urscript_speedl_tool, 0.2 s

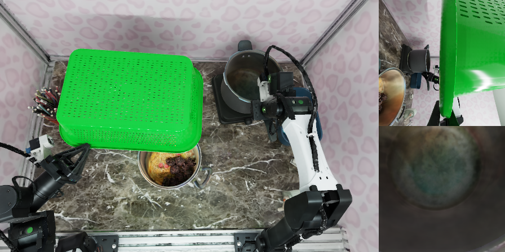R 289 761 311, 0 93 35, 99 -4 11, 49. L -241 606 128, 65 0 76, 0 -100 1, 8. Camera 920, 5 95 31, 100 -5 0

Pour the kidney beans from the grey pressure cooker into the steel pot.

speedl(in_tool([-0.005, 0.001, -0.002, 0.02, 0.00, 0.01]), a=5) # right
rq_move(236) # right
speedl(in_tool([-0.064, -0.095, 0.001, 0.01, -0.44, 0.05]), a=5) # left
rq_move(255) # left
